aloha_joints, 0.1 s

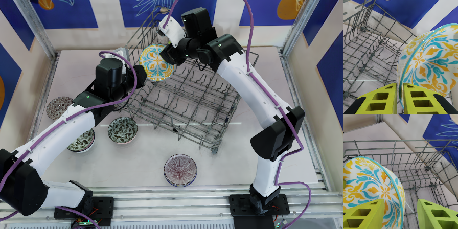R joints 35 107 119 -47 -7 -18, 423 4 354, 60 56 -57, 76 -62 19, 33. L joints -29 76 62 -8 -2 -38, 382 94 295, 82 -43 -38, -16 -81 57, 4. Camera -179 -4 938, 52 0 -86, -2 -100 -1
[-0.513, 1.330, 1.089, -0.141, -0.032, -0.662, 0.04, 0.603, 1.859, 2.079, -0.819, -0.121, -0.317, 0.35]

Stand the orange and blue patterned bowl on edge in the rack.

[-0.512, 1.329, 1.087, -0.147, -0.031, -0.662, 0.00, 0.603, 1.868, 2.073, -0.820, -0.113, -0.315, 0.34]
